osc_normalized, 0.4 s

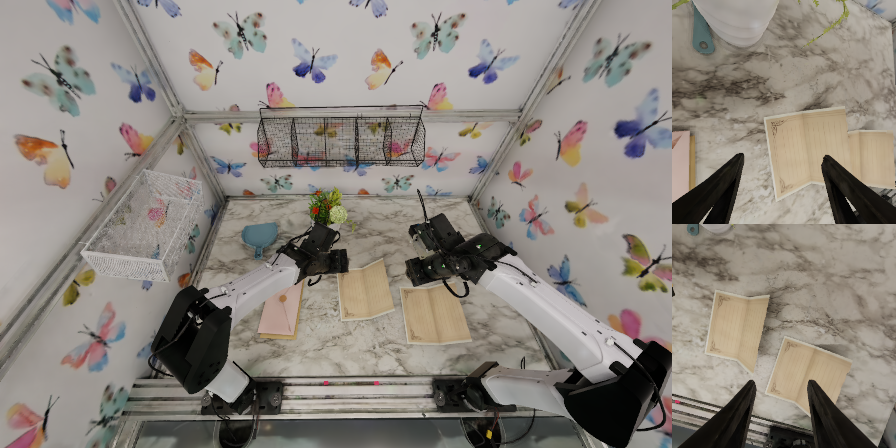R 269 -172 192, 36 10 -93, 27 -96 1, 52. L 335 63 124, 43 -36 -83, -9 -93 36, 77. Camera -52 60 796, 63 0 -77, -1 -100 0

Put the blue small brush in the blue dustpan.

[-0.001, -0.004, 0.016, -0.003, -0.010, 0.002, -0.19, 0.181, 0.211, 0.010, 0.085, -0.214, -0.010, -0.64]
